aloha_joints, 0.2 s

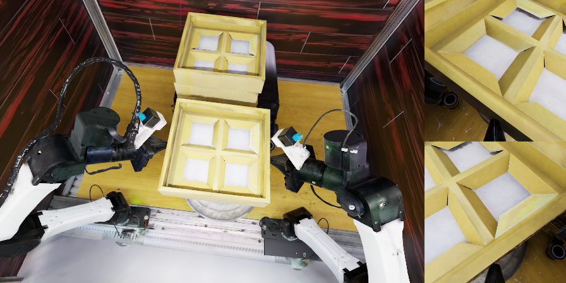R joints 25 44 79 -76 -25 -16, 119 -169 352, 44 67 -59, 81 -59 -6, 0. L joints -49 48 77 -62 9 1, 134 115 361, 42 -72 -55, -83 -55 8, 0. Camera -132 -25 914, 46 3 -89, 8 -100 1
[-0.858, 0.837, 1.342, -1.091, 0.155, 0.011, 0.00, 0.429, 0.764, 1.371, -1.322, -0.433, -0.283, 0.00]

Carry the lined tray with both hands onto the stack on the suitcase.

[-0.867, 0.934, 1.522, -1.059, 0.256, -0.055, 0.00, 0.430, 0.860, 1.548, -1.274, -0.577, -0.172, 0.00]
